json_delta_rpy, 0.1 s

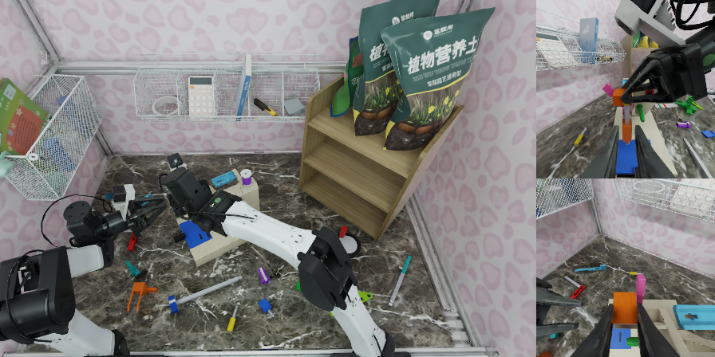R 393 171 227, 75 43 -51, 50 -87 1, 29. L 358 235 206, 49 -87 1, -87 -49 0, 19. Camera -122 -55 879, 64 0 -77, -1 -100 -1

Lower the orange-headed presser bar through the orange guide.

{"right": {"position": {"x": 0.0, "y": -0.1, "z": -2.5}, "grip": 0.00}}
